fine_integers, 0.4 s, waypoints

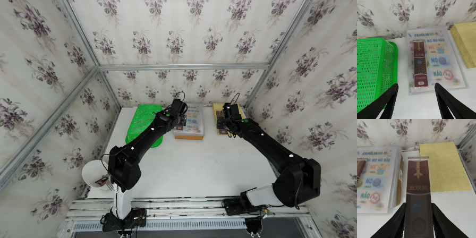R 409 -273 192, 67 -13 -73, -19 -98 0, 47. L 456 3 206, 66 -17 -73, -26 -97 -1, 69. Camera -40 43 786, 65 -6 -76, -10 -99 0
40907,-27260,19174,28468,-2669,11260,4676,45606,304,20633,28161,-3687,11156,6947

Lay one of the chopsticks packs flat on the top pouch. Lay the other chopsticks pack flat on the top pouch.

46998,-17304,17781,28367,-2811,11120,3439,46767,12690,20917,28282,-3416,11140,7042
